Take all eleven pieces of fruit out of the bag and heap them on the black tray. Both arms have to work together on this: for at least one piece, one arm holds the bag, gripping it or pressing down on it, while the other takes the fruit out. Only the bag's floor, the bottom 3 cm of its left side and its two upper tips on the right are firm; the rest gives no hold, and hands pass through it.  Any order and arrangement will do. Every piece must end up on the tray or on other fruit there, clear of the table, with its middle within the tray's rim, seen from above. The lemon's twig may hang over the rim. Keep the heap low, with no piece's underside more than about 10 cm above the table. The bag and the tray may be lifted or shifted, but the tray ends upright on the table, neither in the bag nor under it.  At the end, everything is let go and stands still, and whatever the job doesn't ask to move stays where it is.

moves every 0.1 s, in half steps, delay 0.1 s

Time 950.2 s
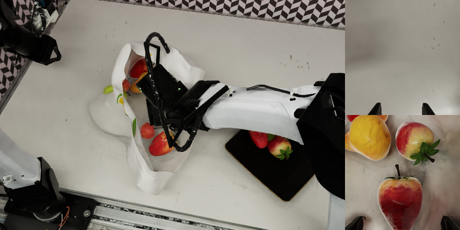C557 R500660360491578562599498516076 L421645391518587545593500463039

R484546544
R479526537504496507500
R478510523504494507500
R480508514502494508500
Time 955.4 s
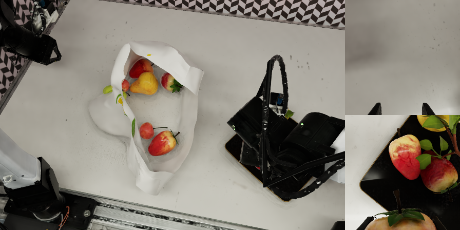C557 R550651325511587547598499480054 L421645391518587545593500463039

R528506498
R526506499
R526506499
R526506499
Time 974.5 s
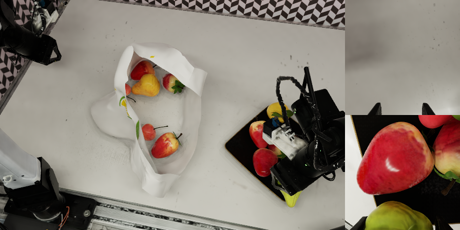C557 R564662312490599510584503555064 L421645391518587545593500463039

R498530523509500496500
R499526525509500496500
R499518525509500496514
R499512525509500496512
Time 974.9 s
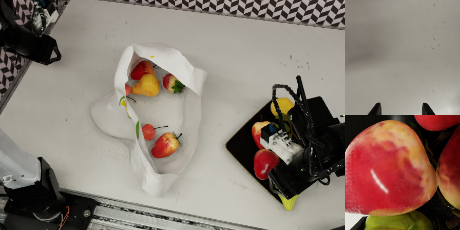C557 R564667312490599510584503555066 L421645391518587545593500463039

R500508520507500496507
R501504514505500497500
R502504510
R503504505
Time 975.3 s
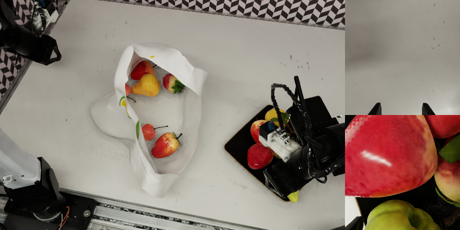C557 R564667315490599513584501555075 L421645391518587545593500463039

R502484500
R502462498
R486432501502496498500
R467404509506492499500
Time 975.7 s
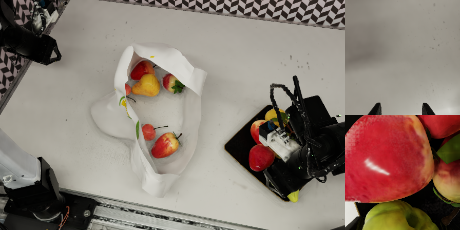C557 R564666315492599513583500555075 L421645391518587545593500463039

R435398513510484500500
R417406513510484498500
R416426509509486496500
R425444511507490495500
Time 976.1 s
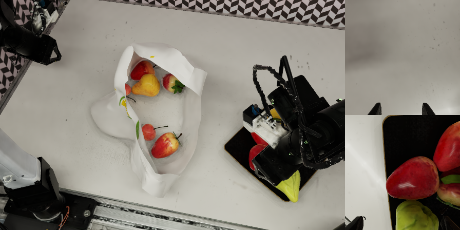C557 R552651318489598519575496566075 L421645391518587545593500463039

R434452515509494494500
R433454522509494496500
R428454527512492498500
R428456529512490498500
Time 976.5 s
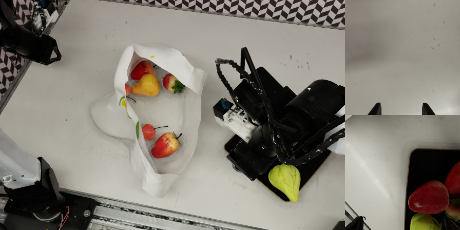C557 R539645320490597521568492573075 L421645391518587545593500463039

R425462531514490497505
R423466534512490498505
R422470536512490498500
R420476540512490500500
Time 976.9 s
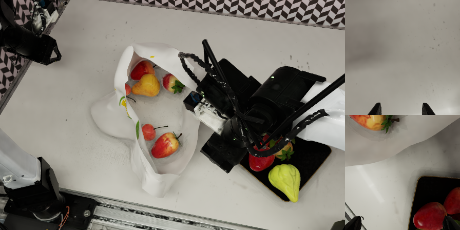C557 R526642324490596525561487578079 L421645391518587545593500463039

R419480543513490502500
R419484545511490502500
R416488549511488502506
R414494550511488504506
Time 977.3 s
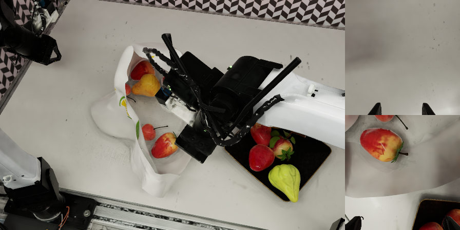C557 R514641329490596527557483581081 L421645391518587545593500463039

R416498549509488504500
R419502553509488504500
R420502559507490505500
R422504560507490505500
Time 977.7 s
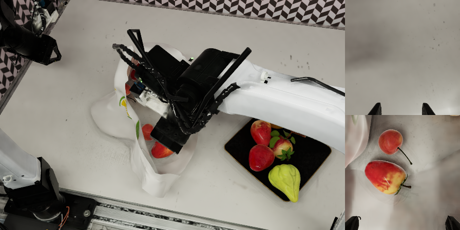C557 R501644336488595529552481583085 L421645391518587545593500463039

R436510568505490505500
R450518575503492505500
R461520579503492505500
R480522586501494506500
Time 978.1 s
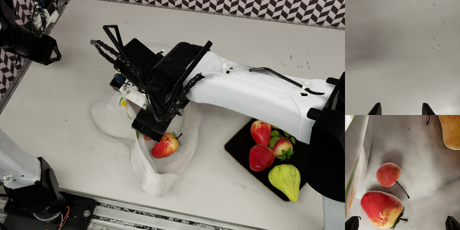C557 R491648345486594530548480586085 L421645391518587545593500463039

R496520582501496506500
R502514571502496508500
R502510561502494508500
R494502542502494508500
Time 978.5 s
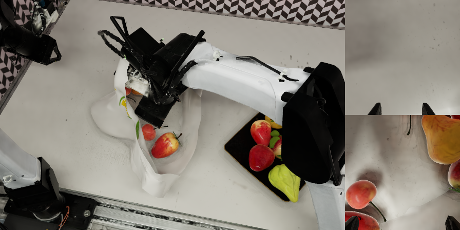C557 R492653356487595530547480586085 L421645391518587545593500463039

R491500536502494508500
R493500534501496506500
R495502534501498506500
R499502535501498506500
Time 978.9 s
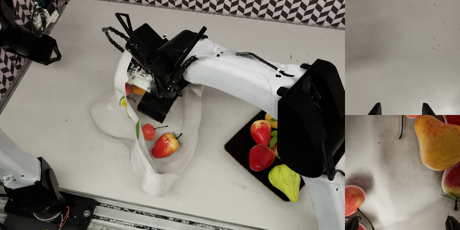C557 R493654360485594530546480587085 L421645391518587545593500463039

R500502533501498506500
R498500531501498506500
R496500531501498506500
R496500529501500506500
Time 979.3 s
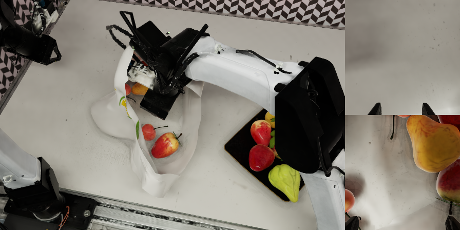C557 R494655363485594530545480587085 L421645391518587545593500463039

R495498524501500506500
R493496518501500506500
R493494516501500506500
R493494516499500506500
